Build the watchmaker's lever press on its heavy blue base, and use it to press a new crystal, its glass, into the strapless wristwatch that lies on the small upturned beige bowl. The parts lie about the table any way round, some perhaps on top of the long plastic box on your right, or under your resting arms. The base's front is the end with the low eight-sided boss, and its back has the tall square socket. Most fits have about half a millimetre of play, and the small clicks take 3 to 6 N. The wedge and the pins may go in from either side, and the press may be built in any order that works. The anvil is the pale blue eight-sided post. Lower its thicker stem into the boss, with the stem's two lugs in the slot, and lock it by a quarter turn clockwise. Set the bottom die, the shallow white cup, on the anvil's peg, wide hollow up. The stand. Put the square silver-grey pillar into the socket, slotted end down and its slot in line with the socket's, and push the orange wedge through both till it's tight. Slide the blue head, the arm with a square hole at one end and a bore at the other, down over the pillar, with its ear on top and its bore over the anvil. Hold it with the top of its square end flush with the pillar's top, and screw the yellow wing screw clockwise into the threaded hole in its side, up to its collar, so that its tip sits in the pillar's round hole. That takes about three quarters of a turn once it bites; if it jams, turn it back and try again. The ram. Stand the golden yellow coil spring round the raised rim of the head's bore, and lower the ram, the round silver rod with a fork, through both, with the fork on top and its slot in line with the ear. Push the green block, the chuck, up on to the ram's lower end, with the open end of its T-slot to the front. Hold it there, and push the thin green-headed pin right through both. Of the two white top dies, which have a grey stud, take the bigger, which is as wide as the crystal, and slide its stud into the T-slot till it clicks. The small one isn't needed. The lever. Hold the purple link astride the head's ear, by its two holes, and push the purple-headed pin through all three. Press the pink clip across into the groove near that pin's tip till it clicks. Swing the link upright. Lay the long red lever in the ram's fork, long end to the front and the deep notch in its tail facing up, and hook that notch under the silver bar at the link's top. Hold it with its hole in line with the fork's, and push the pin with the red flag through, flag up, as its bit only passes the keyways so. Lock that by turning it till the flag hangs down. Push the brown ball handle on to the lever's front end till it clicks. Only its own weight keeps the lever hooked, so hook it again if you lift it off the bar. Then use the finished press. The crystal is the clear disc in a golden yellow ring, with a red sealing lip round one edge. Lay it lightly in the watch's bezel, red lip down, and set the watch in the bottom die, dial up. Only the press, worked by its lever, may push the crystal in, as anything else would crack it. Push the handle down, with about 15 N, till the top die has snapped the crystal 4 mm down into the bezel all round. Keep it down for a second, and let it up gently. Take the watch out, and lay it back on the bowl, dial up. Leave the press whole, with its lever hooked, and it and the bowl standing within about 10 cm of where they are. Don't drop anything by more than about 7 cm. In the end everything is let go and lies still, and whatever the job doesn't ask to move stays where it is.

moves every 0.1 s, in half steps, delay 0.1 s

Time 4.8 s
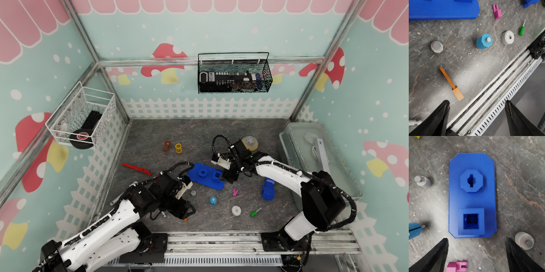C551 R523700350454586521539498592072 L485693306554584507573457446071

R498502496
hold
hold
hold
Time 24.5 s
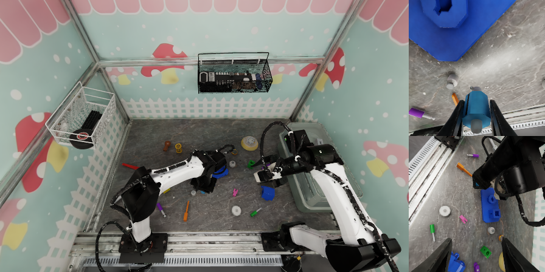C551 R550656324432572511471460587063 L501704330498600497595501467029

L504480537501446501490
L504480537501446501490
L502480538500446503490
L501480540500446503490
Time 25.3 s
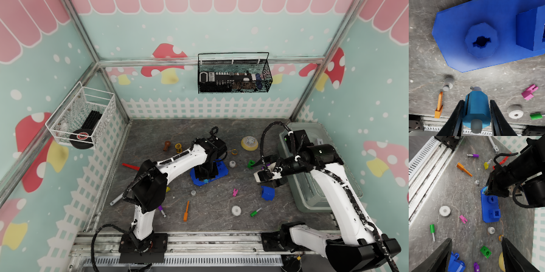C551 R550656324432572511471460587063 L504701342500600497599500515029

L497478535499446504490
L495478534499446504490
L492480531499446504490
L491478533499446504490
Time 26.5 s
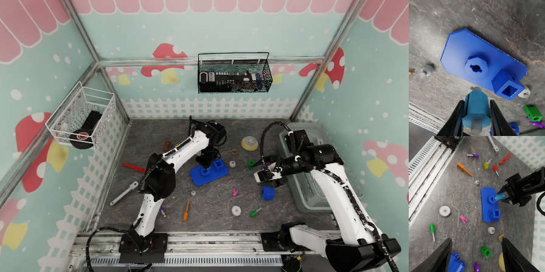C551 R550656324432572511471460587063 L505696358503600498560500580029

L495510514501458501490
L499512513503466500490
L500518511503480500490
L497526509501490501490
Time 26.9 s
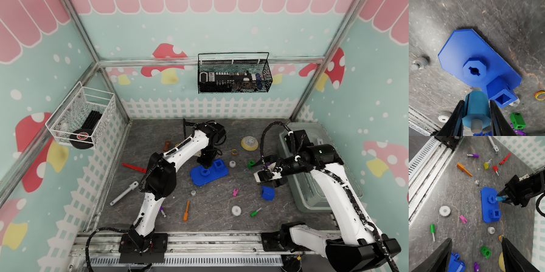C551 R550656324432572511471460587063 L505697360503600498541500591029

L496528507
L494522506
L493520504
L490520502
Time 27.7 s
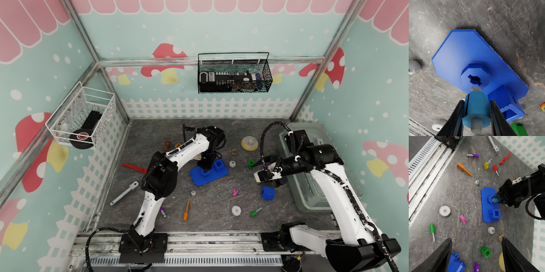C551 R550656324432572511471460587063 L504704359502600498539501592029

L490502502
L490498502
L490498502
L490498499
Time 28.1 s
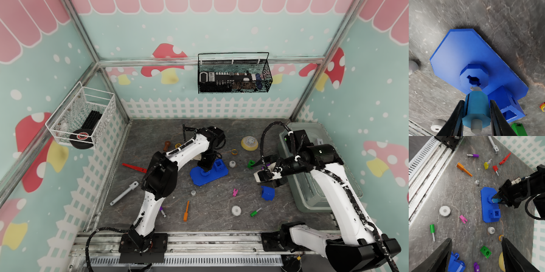C551 R550656324432572511471460587063 L505705360503600498539501592029

L490498499
L490498499
L493496502
L493494502
L496494502
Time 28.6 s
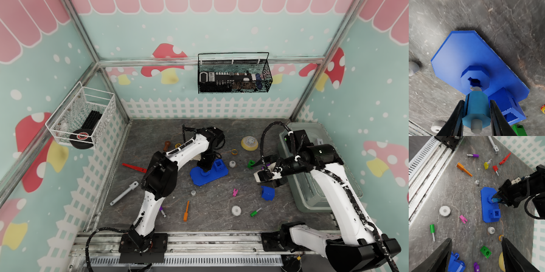C551 R550656324432572511471460587063 L504705360502600498538501592029

L497496500
L497494500
L499494499
L499496499
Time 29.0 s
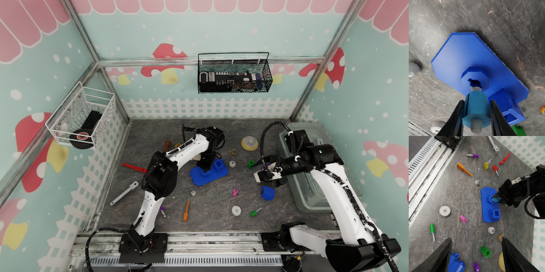C551 R550656324432572511471460587063 L503705360502600498538501592029

L500496500
L500496500
L500496500
L501496499
L501496499
L501496499
R496512521494504503500 L500496500
R491524541489510503500
R489542561479514505500
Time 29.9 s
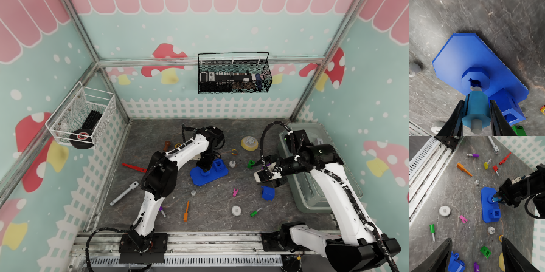C551 R550657325432572510471460587063 L503705360501600498538501592029

R488554574473518505500
R489550572473518505500
R490550571473518508500
R493550571473520508500
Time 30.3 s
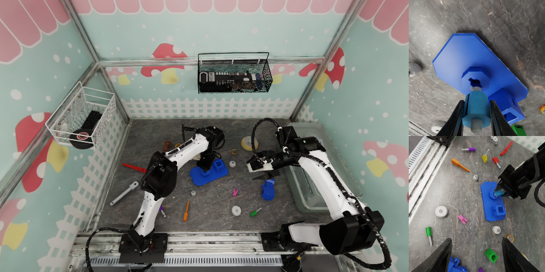C551 R548665334433574505477473593063 L503705360501600498538501592029

R493546568473518508500
R492546570472518509500
R490544574472520509500
R490536574475520509500
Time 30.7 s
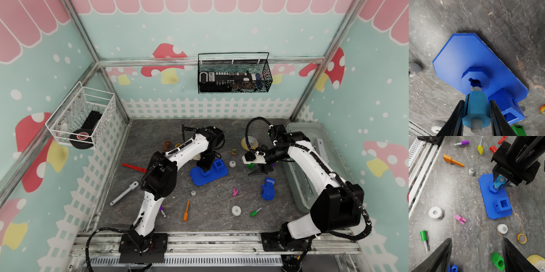C551 R548675342433574499483486598063 L503705360501600498538501592029

R488536574475520509500
R483538575473520511500
R483536573473520511500
R480540573472520509500
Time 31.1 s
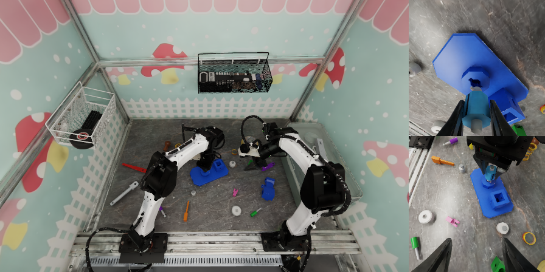C551 R547683353432573494491501600063 L503705360501600498538501592029

R478540573470520508500
R480528561475518509500
R476532560473518508500
R472532556472518509500
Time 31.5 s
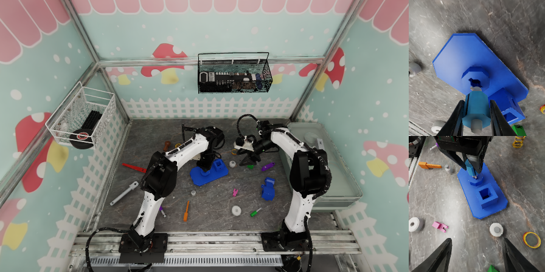C551 R544692364431571489501516599063 L503705360501600498538501592029

R474522544478514509500
R477524539476512508500
R475520535479510508500
R474518539479510508500
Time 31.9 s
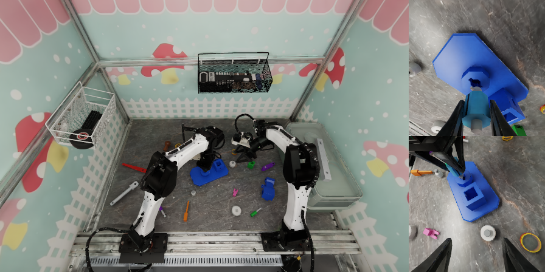C551 R542698372429569487507525597063 L503705360501600498538501592029

R477520527479510508500
R481514515480508506500
R485510510483506506500
R485508510487504507500
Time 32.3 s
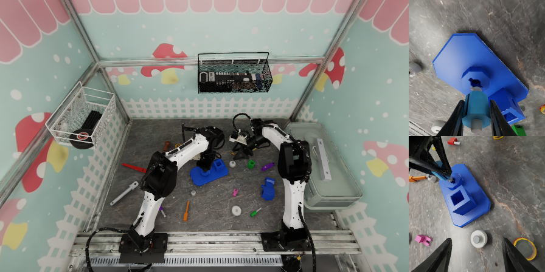C551 R540701377428568486510530595063 L503705360501600498538501592029

R486508512489504506500
R488512510489502506500
R486510512489502506500
R486512512489502506500
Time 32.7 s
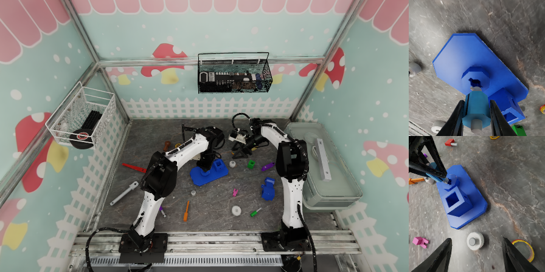C551 R540703379428567485511533594063 L503705360501600498538501592029

R487508507489502506500
R489504500492502506500
R489502497492502506500
R490500496492502506500
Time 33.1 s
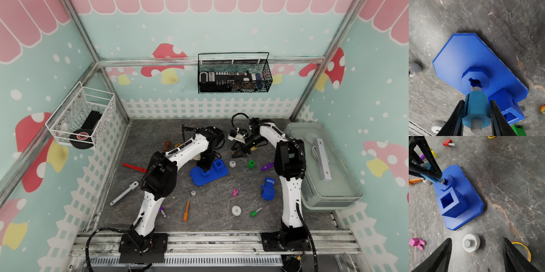C551 R539704381427567485511534593063 L503705360501600498538501592029

R490500496492502506500
R490500496493502504500
R491502497493502504500
R493502499
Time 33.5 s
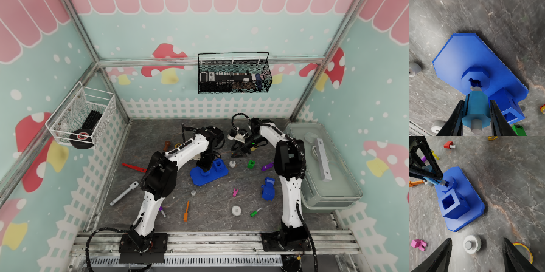C551 R539704381427566484512535593063 L503705360501600498538501592029

hold
hold
hold
hold
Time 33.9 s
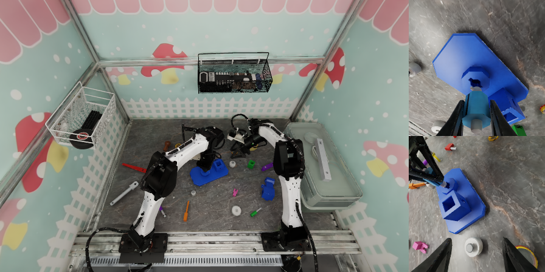C551 R538704380426565483512538592063 L503705360501600498538501592029

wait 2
L497504500
L493508499
L489510500
L493504504
L500494508504500496490
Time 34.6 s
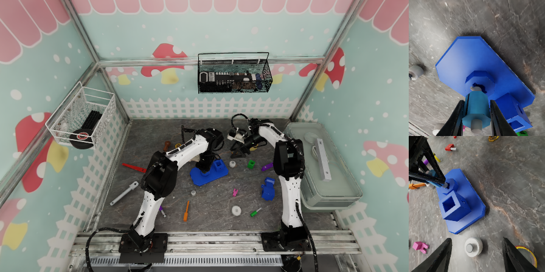C551 R538704380426565483512538592063 L502707359500600496538503593029

L503494508
L503494506
L503494503
L502492504
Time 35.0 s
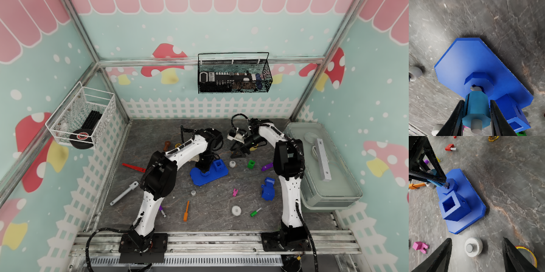C551 R538704380426565483512538592063 L501707359501600497537503593029

L502494504
L503496503
hold
hold
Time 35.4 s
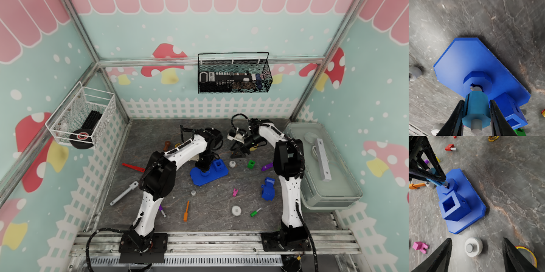C551 R538704380426565483512538592063 L501706360502600498538501593029

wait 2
L501502501
L501506501
L501508501
L501512501
L500514500
L500516500
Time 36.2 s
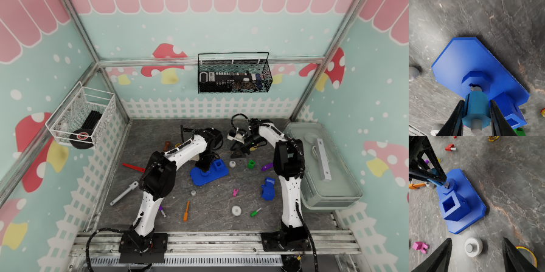C551 R538704380426565483512538592063 L502707360502600499538500593029

L501516499
L501516499
L500514497
L500510500
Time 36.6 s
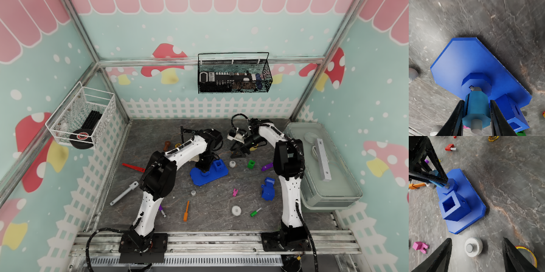C551 R538704380426565483512538592063 L502708360502600499538501593029

L500508500
L500506500
L500506500
L500506500
L500506500
L500506500
L500506500
L500506500
L500506500
L500504500
L500504500
L501508501
L503514503501498501490
L501516501
L501518501
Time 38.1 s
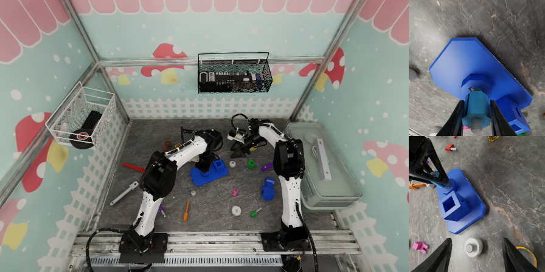C551 R538704380426565483512538592063 L502709360502600499538500593029

L501516501
L500514500
L500512500
L500508500
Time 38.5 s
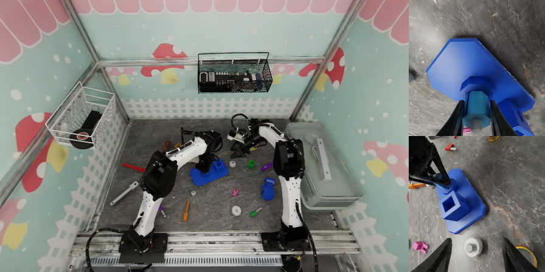C551 R538704380426565483512538592063 L502711360502600499538500593029

L500504500
hold
hold
hold
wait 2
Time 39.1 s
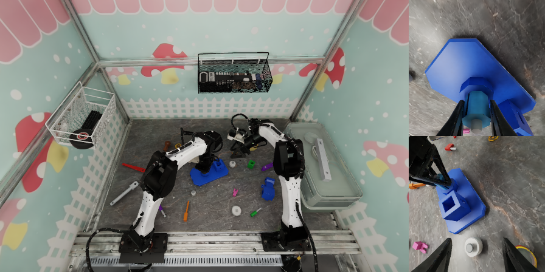C551 R538704380426565483512538592063 L502711360502600499538500593029

hold
hold
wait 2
L499502501499514501490
L499502501500526503490
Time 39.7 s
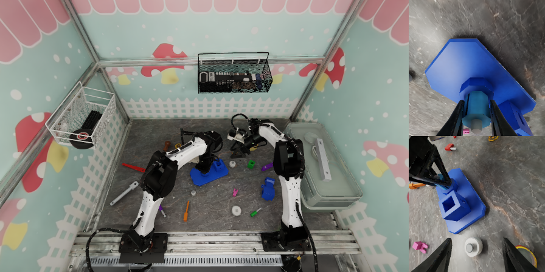C551 R538704380426565483512538592063 L502711360502600499537500593029

L499500501500540503490
L500500500500550503490
L500500500500556503490
L501500501500560503490
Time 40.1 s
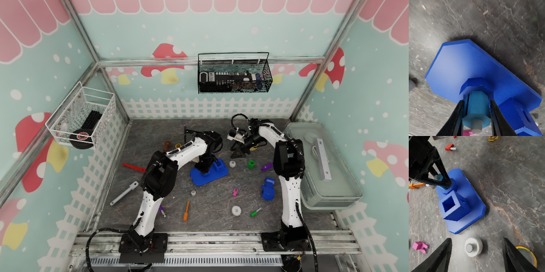C551 R538704380426565483512538592063 L502712360502600499551500586029

L500500503499562501490
L500500503500562500490
L500500503500564500490
L501500501500564500490
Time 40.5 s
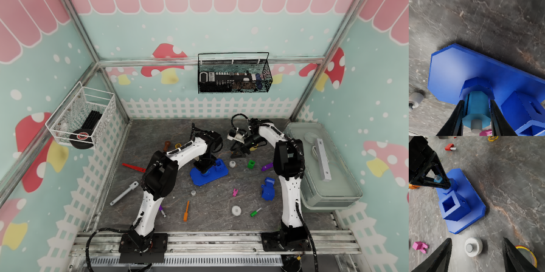C551 R538704380426565483512538592063 L502712360501600498570501572029

L503500500500564500490
L503500500500564500490
L503500500500562500490
L501500501500562500490
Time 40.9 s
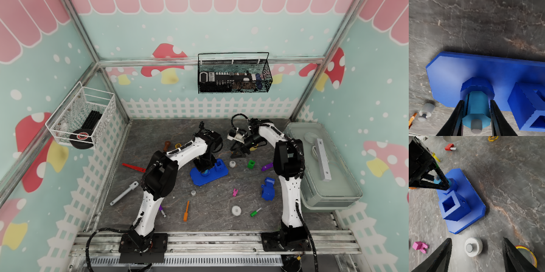C551 R538704380426565483512538592063 L502712360501600498589501547029

L501500501500562500490
L503500500500564500490
L504500501500564500490
L504500501500564500490
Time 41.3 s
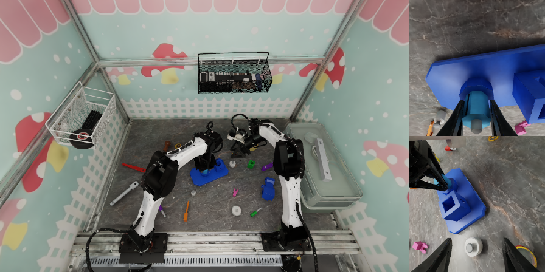C551 R538704380426565483512538592063 L503712360500600498598501521029

L503500503500562500490
L503500503500562500490
L503500503500562500490
L504500501500562500490
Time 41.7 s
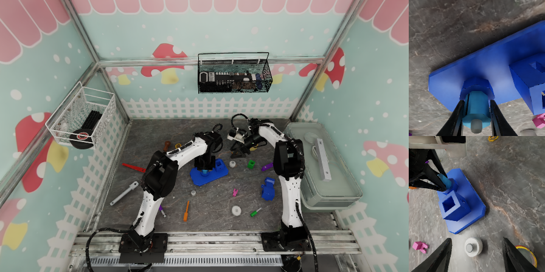C551 R538704380426565483512538592063 L503712359499600498600500497029

L504500501500556500490
L504500501500552500490
L503500503500540500490
L503500503500530500490
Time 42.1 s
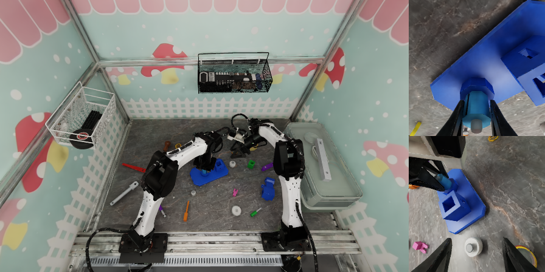C551 R538704380426565483512538592063 L503712359499600498596500472029

L503500503499520499490
L504500501499514499490
L504500501499508499490
L504500501499506499490
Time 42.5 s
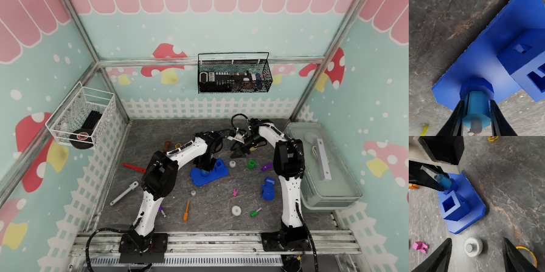C551 R538704380426565483512538592063 L503712359499600498592501462029

L504500501
L504500501
L506500500
L504500501
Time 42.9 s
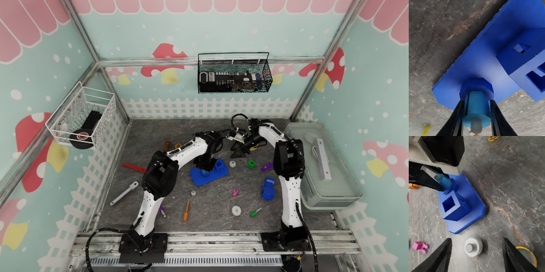C551 R538704380426565483512538592063 L503712359498600498592501460029

L504500501
L504500501
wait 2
R510484496504504496500 L501500499500502497514
R518470492507506493500 L501498499500502500511
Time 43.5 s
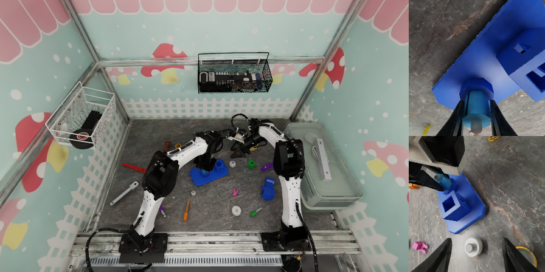C551 R538704381426565483512538592063 L503712359498600498592501460030

R528446482511510488500 L500498497500502500508
R533428477514512488500 L498496496
R532440478511514488500 L497494497
R539444479510514487500 L494486494499494501500
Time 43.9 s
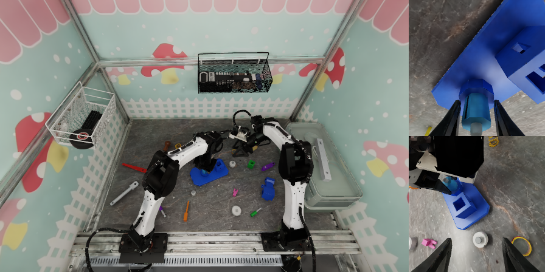C551 R540694377428569490516531594063 L503712359498600497590501457040

R540450478507516487500 L491478492497494503500
R539460476504514487500 L491474492497492503500
R542446471507516487500 L493454493497494503500
R547434465508518486500 L491438492497494503500
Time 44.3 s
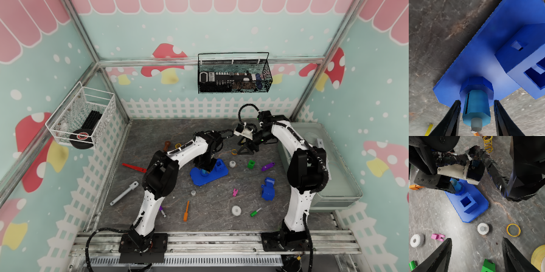C551 R545683375431573500523522595063 L503711359497600497590501457040

R551422458510518484500 L507426484500498500500
R554416458511520483500 L519424474501502499500
R551424461510518484500 L533448457501504499526
R547434465507518484500 L547466445503504497526
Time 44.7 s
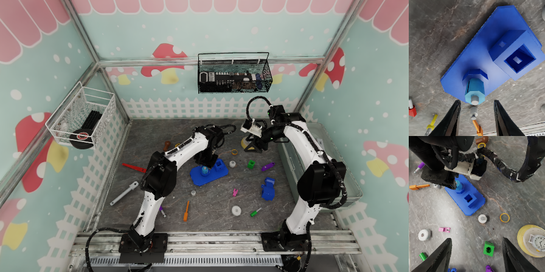C551 R551668369436576513532511594063 L505702359498600498590501456045

R539448476504516487500 L543480447503502497515
R536450482505514489500 L544486442503500497500
R535450484507514490500 L544492440504498496500
R532456487507512490500 L541490445504496496500
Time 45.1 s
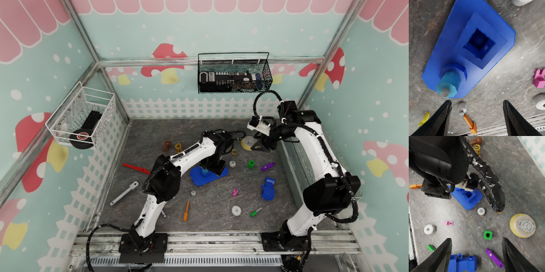C551 R555658365441578520537504593063 L512702352497600497587501450065

R525462491507510493500 L545486438506496494500
R521468495507508496500 L548480438505496491500
R517476500506508497500 L544482437504496493500
R514486502503506497500 L545478430504496493500
